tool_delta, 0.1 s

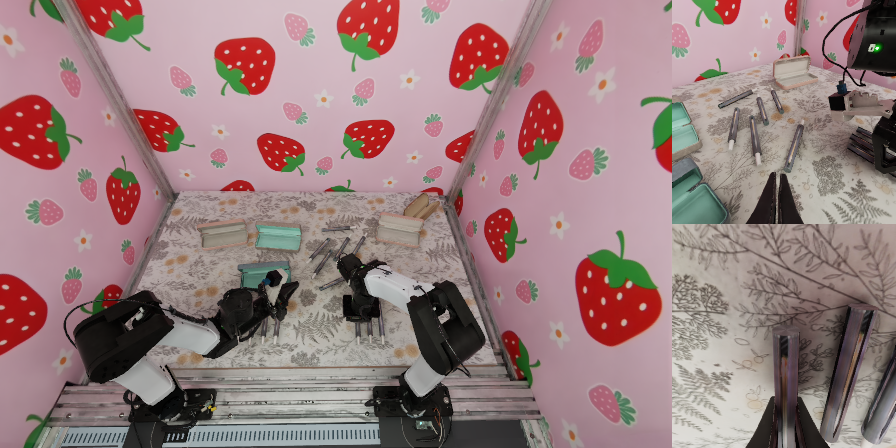R 90 869 363, -3 100 -3, 100 3 -1, 14. L -98 773 418, 70 18 69, 70 -1 -71, 3. Camera 893, 2 76 65, 100 -3 0

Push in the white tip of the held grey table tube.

R507503507497505498486 L500501500499500500501
